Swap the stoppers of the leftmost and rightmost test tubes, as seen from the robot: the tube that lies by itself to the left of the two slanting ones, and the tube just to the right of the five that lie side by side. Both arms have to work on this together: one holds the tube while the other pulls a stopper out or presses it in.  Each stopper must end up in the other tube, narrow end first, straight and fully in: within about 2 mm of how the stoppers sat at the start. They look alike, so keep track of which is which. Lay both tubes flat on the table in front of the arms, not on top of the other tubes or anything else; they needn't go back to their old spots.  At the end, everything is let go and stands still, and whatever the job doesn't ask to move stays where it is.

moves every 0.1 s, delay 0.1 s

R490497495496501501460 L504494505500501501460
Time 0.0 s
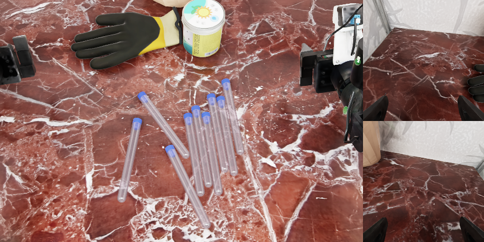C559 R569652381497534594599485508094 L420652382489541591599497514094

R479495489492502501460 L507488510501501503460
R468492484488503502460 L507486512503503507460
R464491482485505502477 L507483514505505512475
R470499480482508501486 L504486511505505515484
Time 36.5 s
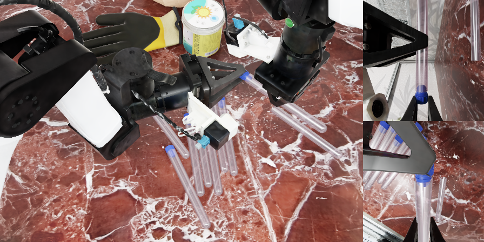C559 R543648348500600500566500575014 L525647363594503535498600499014

R491498504502499504490 L498499502
R479496509504498509490 L508500490500503500490
R478497509504498510490 L510501488500504501490
R480496510504499509490 L507501491499504501490
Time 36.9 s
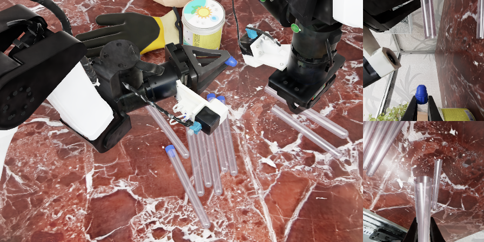C559 R548649346508600496567498574014 L522647368591502541498600499014

R483496509504499508490 L503501495
R487496507503500506490 L500501498
R493498504502500503490
R497499502
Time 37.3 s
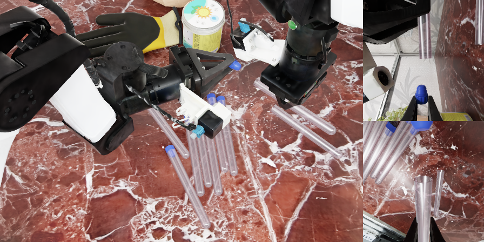C559 R544648348501600500567500574014 L523647367592502539498600499014

hold
hold
hold
L500497500
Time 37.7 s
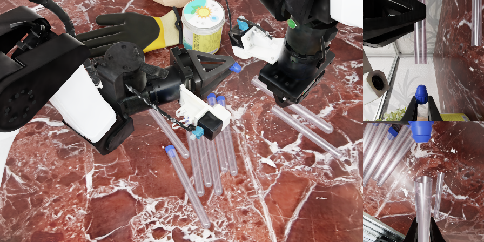C559 R543648348500600500567500574014 L523648366592504538497600498014

L500497500
hold
hold
hold
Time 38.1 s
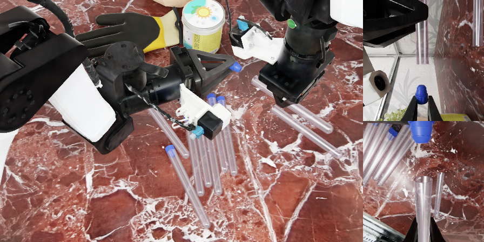C559 R543648348500600500567500574014 L523648366592503538497600498014

hold
R510502492
R519504484
R527515477
R530524475
R528529479
R521536486
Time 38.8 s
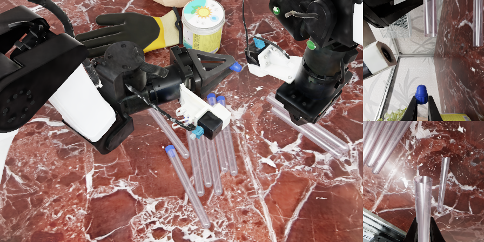C559 R549650341500600500568500574014 L523647366592503538497600498014

R516540491
R513542494
R509542498503499501490
R506540503503499501490
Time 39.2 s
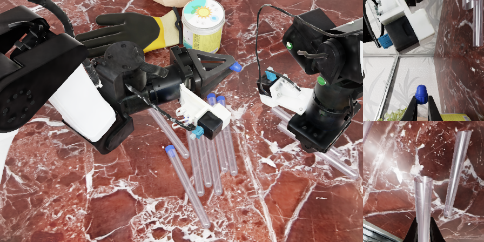C559 R556663334501600497568501574014 L523647366592503538497600498014

R503533506503499501490
R502529505
R502521503
R503515500
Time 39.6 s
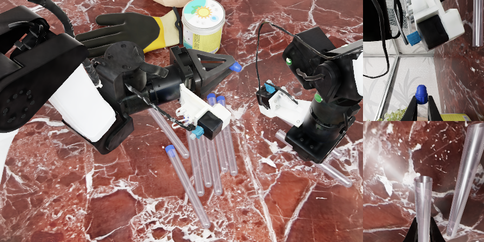C559 R556671336500600500568500574014 L523648366592503538497600498014

R504511498
R505510496
R506510494
R506510494497499498490
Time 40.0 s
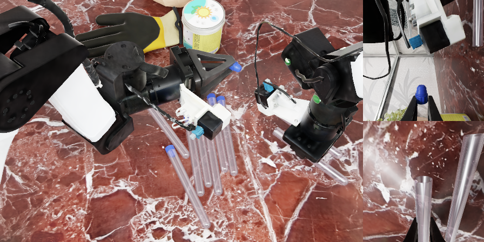C559 R555672337499600503568499574014 L523648366592503538497600498014

R506508494497499499514
R504504497499499499513
R502499499500500500511
R500495500
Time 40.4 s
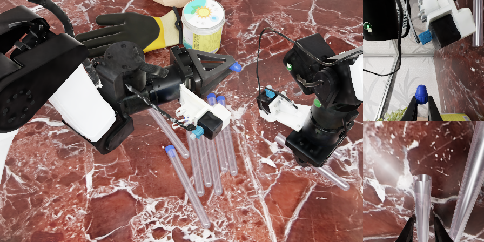C559 R557674336500600500567500574026 L523648366592503538497600498014

R500487500
R500479500
R500470508501500500508
R499465518502501500508
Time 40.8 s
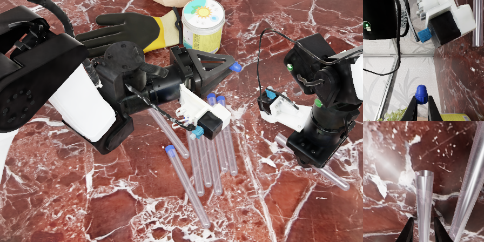C559 R557674335501600499567500574026 L523648366592503538497600498014

R501473530501501500505
R504483532
R505494524
R504505515497500499500
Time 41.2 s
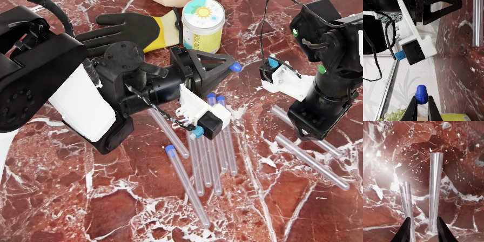C559 R557666345499600502568499573034 L523648366592503538497600498014

R502509510
R500509509
R499509510
R497507509
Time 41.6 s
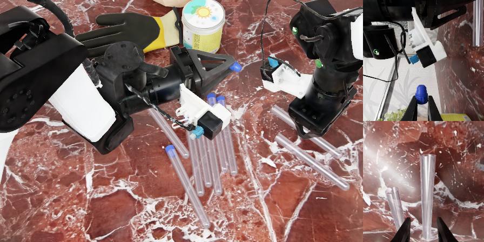C559 R558670347501600498568501573034 L523647366592503538497600498014

R497507508
R498507505
R499509502
R500510500
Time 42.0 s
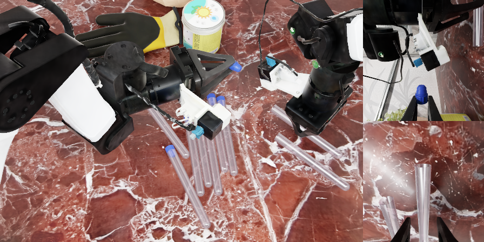C559 R558671349500600500568500573034 L523647366592503538497600498014

R500509500
R500507500
R500505501
R500503500
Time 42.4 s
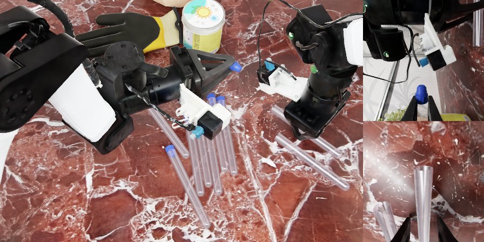C559 R558674349500600500568500573034 L523647366592503538497600498014

hold
hold
hold
R500501499499500500466
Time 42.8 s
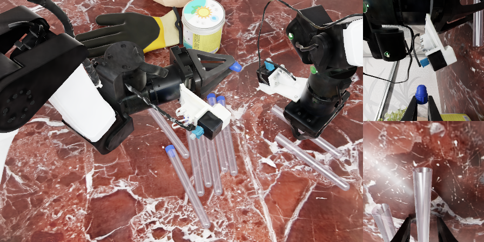C559 R558674349500600501568499573034 L523647366592503538497600498014

R500500499499500500466
R500500499500500500485
R500500499500500500486
R500495499500500500486
R500490499
R500480499
R500471499
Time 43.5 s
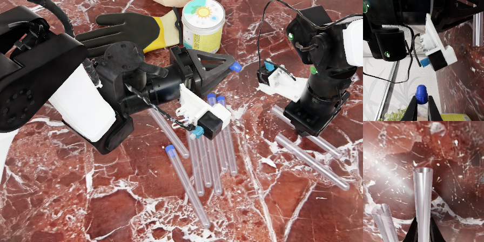C559 R558675349500600501568499573014 L523647366592503538497600498014

R496457500
R492447502
R492451500
R486456494
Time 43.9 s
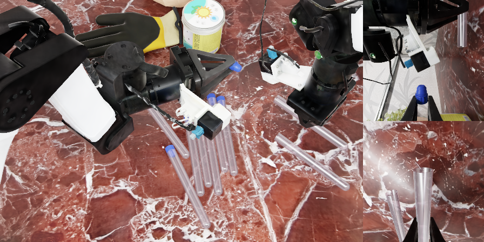C559 R557665350500600500568500573014 L523647366592503538497600498014

R482463490
R480466490499500500490
R482468493
R487473494
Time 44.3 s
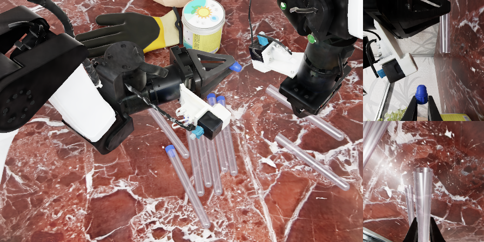C559 R552656349501600499566500575014 L523647366592503538497600498014

R487477495 L501499499
R488480496 L502498498
R487482499 L503498497
R488483500 L504497496
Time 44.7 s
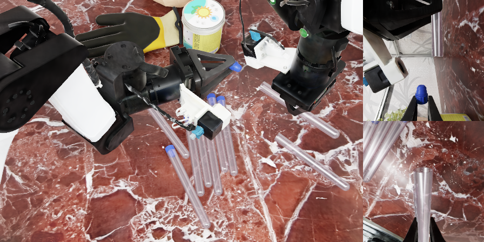C559 R549653347501600498567500575014 L523647366592503538497600498014

R488484500502500501490 L505497496
R488486500 L505497496
R489488500 L504498497
R492490500 L503499498
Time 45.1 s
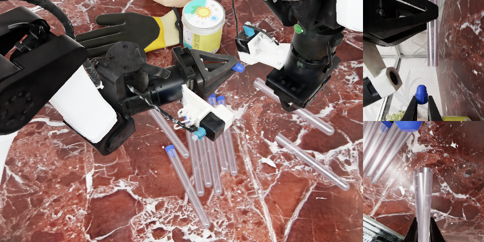C559 R546650347501600500566500575014 L524646365593503538498600499014

R494493500 L502500499
R496494500
R496494501 L501502499
R496494501 L501502499
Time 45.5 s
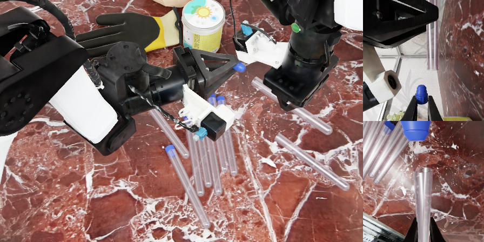C559 R545650347501600499566500575014 L524646365593502538498600499014

R496493501 L501502499
R496494501
R498496500
hold
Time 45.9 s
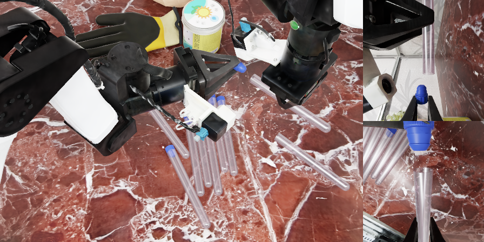C559 R544648348500600500566500575014 L525646365592503538497600499014

hold
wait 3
L502503499
L504505498
L505507497
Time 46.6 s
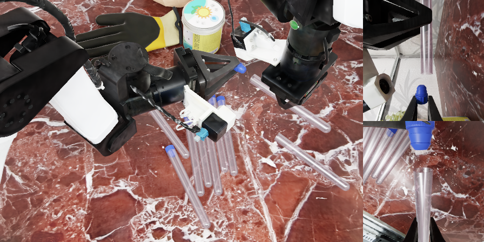C559 R544648347501600500567500575014 L525646364592503538497600498014

L504508498
L502507500
L501508502
L501508502
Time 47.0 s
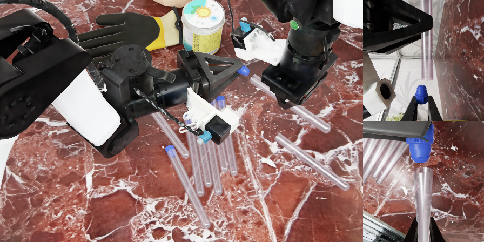C559 R544648347501600500567500575014 L526646363593503538497600499014

L501508501
L501508501
L501507501
L502504500
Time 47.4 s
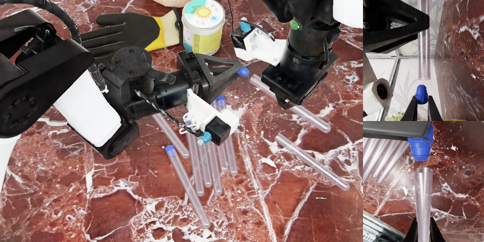C559 R544648347501600500567500575014 L526647363592503538497600498014

hold
L503497499
L503498499
L504499498
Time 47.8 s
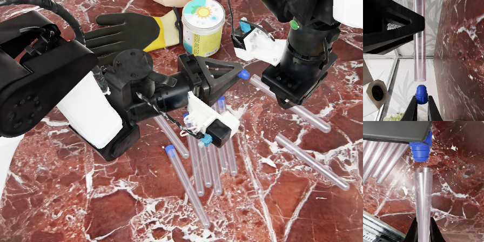C559 R544648347501600500567500575014 L526648363592504538497600498014

L505499498
L504500498
L503500498
L501501499
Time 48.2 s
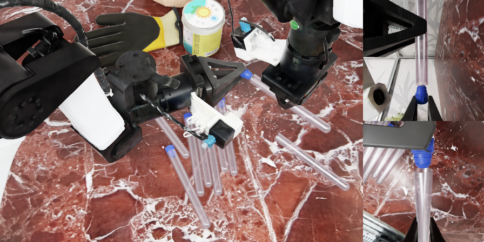C559 R544648347501600500567500575014 L527648363592503539497600499014

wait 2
L503501498
L505501496
L507501494
L507501493
L505501495
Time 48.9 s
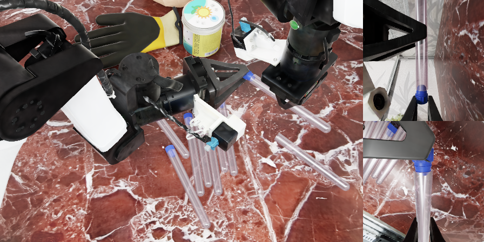C559 R544648347501600500567500575014 L529648362592503539497600499014

L506501495
R498500501 L508501493
R498500501 L509501491
R497500501 L509501491
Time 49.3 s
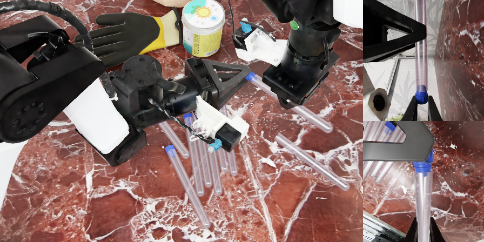C559 R545648347502600500567499574014 L529648361592503540497600499014

R496500501 L508500492
R495500501 L507500493
R495500501 L506500493
R495500501 L506500493
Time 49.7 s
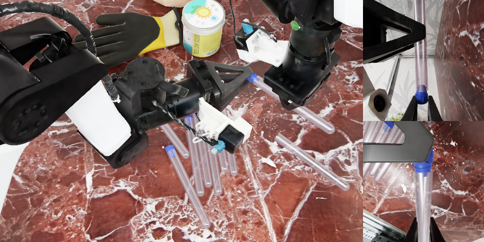C559 R546648347503600499567499574014 L530648361591503541497600499014

R495500501 L506500493
R496500501 L506500493
R496500501 L506500493
R496500501 L506500493
R496500501 L506500494
R496500502 L505500494
R495500502 L504500495
R495500503 L504500495
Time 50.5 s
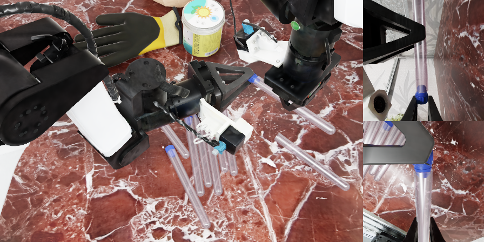C559 R546648346503600498567499574014 L530648360591503541497600499014

R495500503 L504500496
R495500503 L503500496
R495500503 L503500496
R495500503 L503500496
R495500503 L503500496
R495500503 L503500496
R495500503 L503500496
R495500503 L503500496
R496500502 L502500497
R496500502 L501500498
R496500502 L501500498
R496500502 L501500498
R496500502 L501500498
R497500502
R497500502 L501500498
R497500502 L501500498
R497500502
R497500502
R497500502 L498500501
R497500502 L495500503
R497500502 L494500504500501500515
R497500502 L494500504500501500515
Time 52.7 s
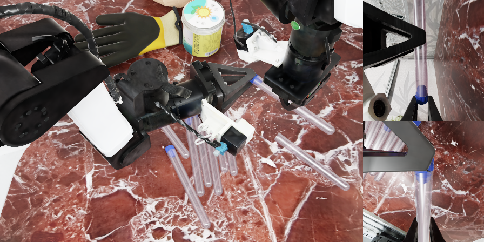C559 R545648347502600499567499574014 L531648360592503540497600499015

R498500502 L494500503500501500514
R513501496498502494490 L489502510500496500500
R522502492496503490490 L482503520500493500500
R522502491496503490490 L478503525500491500500
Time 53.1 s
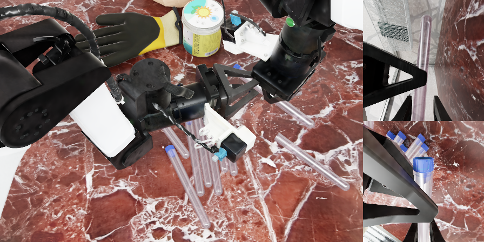C559 R538647350492600504565502576014 L534648356595502532498600499029

R521502491496503490490 L470503533500491500500
R518502492496502492490 L463502539500490500500
R512501493497502494490 L453502544497488501500
R507501495498501497490 L449501541495488502500
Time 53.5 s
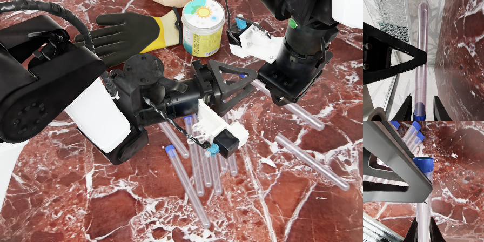C559 R542648349497600502566501575014 L531648357595502530498600499029

R507508501 L448502532488486504500
R510516506 L447499524482484505500
R515528511 L449495518479483506500
R517538515 L450496517477482506500
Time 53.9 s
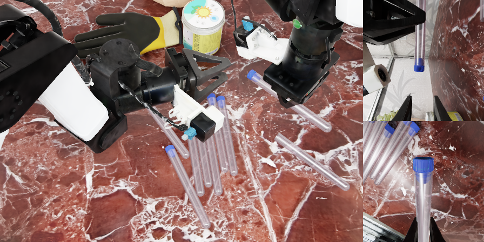C559 R546649348500600500568500574014 L520648364593510535494599489029

R511535515 L455504517480482506500
R507540515500497501490 L453513515478481507500
R505544514501496501490 L451517514477480508500
R504540512501497501490 L452514514480481508500
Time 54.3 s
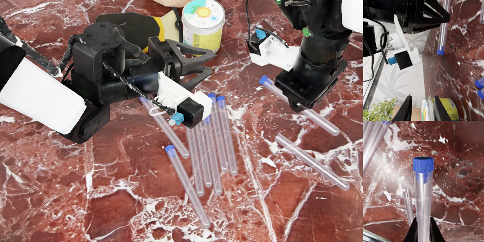C559 R551657351501600499569499572014 L514644364591518538491597475029

R502539509501497501490 L449509514479480508500
R499536509502497502490 L446511511477479509500
R497533506502497502490 L442514508474477510500
R497530504 L439517506472477511500
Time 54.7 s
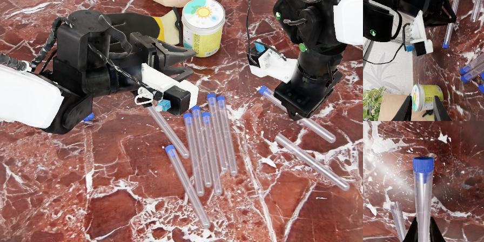C559 R553668353501600500568499573014 L505643364585532541488589456029

R497521504 L439521503471477512500
R497516504 L439522501470477512500
R498512502 L441518501471478512500
R499512499 L441515500472478512500
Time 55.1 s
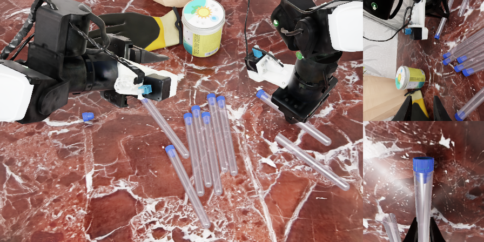C559 R553672355501600502568498574014 L494646362577550541488573433029

R499512498 L441515498473478512500
R499512497 L442517494473479513500
R500509497498499500514 L442519492473479513500
R499504499499499500513 L442519491473479513500
